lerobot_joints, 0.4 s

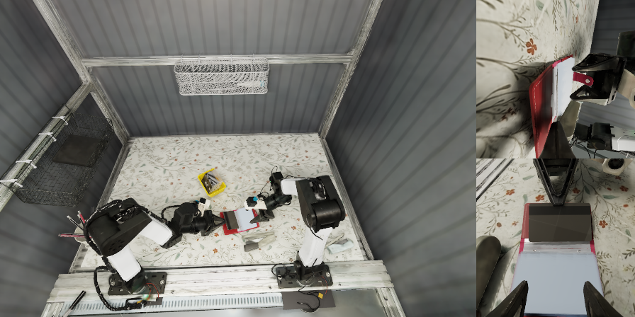R joints 9 105 50 -39 -52 -95, 238 -126 27, -19 78 -60, 97 23 -1, 54. L joints -44 101 20 54 27 -77, 211 -6 34, 24 -88 -41, 12 -39 91, 0. Camera -137 -67 886, 63 -1 -78, -4 -100 -1
{"right_j1.pos": 9.5, "right_j2.pos": 104.8, "right_j3.pos": 50.1, "right_j4.pos": -39.0, "right_j5.pos": -52.5, "right_j6.pos": -95.1, "right_grip.pos": 57, "left_j1.pos": -44.2, "left_j2.pos": 101.4, "left_j3.pos": 20.4, "left_j4.pos": 54.0, "left_j5.pos": 27.2, "left_j6.pos": -77.2, "left_grip.pos": 0}

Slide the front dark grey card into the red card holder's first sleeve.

{"right_j1.pos": 9.1, "right_j2.pos": 105.7, "right_j3.pos": 50.6, "right_j4.pos": -38.6, "right_j5.pos": -49.9, "right_j6.pos": -95.3, "right_grip.pos": 58, "left_j1.pos": -44.2, "left_j2.pos": 102.2, "left_j3.pos": 21.6, "left_j4.pos": 55.9, "left_j5.pos": 28.3, "left_j6.pos": -77.2, "left_grip.pos": 0}
